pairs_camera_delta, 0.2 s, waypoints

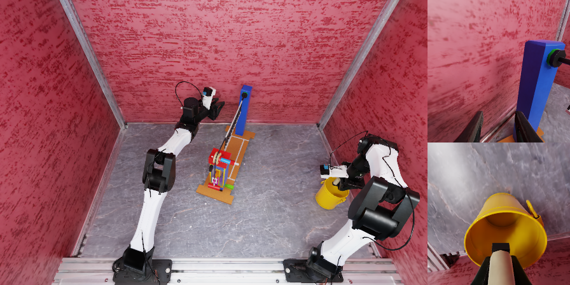R 517 174 843, -2 65 76, 25 -73 64, 18. L 27 -194 1002, 72 -54 45, 70 55 -46, 35. Camera 893, 1 -64 -77

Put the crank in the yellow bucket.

R: position x=-1 y=+9 z=+18 rotation rx=+1.5 ry=+0.8 rz=-0.6 grip=-18 | L: grip=+1
